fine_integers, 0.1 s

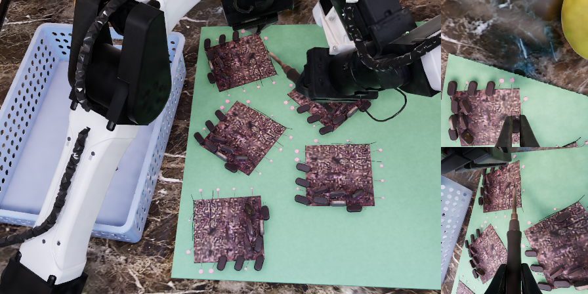R 342 -16 80, 35 53 -77, 27 -84 -46, 15. L 481 67 55, 22 5 -97, 29 -96 2, 9. Camera -121 -3 736, 48 14 -87, 7 -99 -12
34163,-1626,7952,-25325,-2341,-5659,1455,48069,6659,5472,-30668,-4633,-3597,944

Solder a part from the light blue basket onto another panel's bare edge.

34634,-1059,7527,-25136,-2243,-6043,0,48527,7083,3792,-30209,-5476,-3899,548
